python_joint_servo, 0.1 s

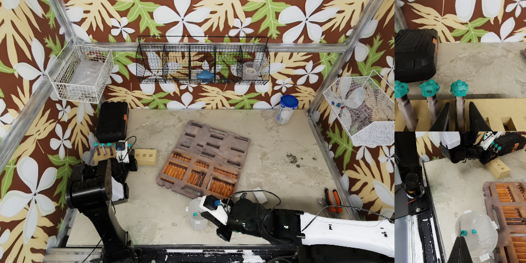R joints 76 63 41 -8 7 3, 103 38 193, 31 80 -51, 93 -36 0, 2. L joints 15 109 26 70 15 5, 421 365 69, 97 -3 -25, -3 -100 0, 22. Camera -116 60 885, 63 0 -78, 0 -100 0
right.servo_j([1.322, 1.097, 0.714, -0.147, 0.125, 0.051])
right.gripper.move(0.002)
left.servo_j([0.254, 1.903, 0.454, 1.216, 0.255, 0.081])
left.gripper.move(0.022)

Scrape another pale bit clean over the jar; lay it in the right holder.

right.gripper.move(0.000)
left.servo_j([0.254, 1.903, 0.454, 1.216, 0.252, 0.081])
left.gripper.move(0.023)
